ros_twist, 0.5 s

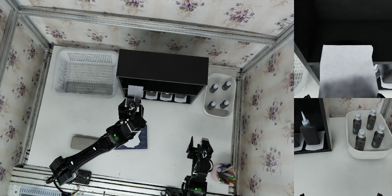R 295 -307 195, 91 -1 -42, -1 -100 0, 71. L 404 46 259, 88 8 -46, 10 -100 1, 65. Camera 157 -62 1481, 22 4 -97, 20 -98 1

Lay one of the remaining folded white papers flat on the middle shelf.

right_twist: {linear: {x: 0.000, y: 0.000, z: 0.000}, angular: {x: 0.00, y: 0.00, z: 0.00}}
right_gripper: {position: 0.071}
left_twist: {linear: {x: 0.084, y: 0.005, z: -0.013}, angular: {x: 0.00, y: 0.00, z: -0.02}}
left_gripper: {position: 0.064}
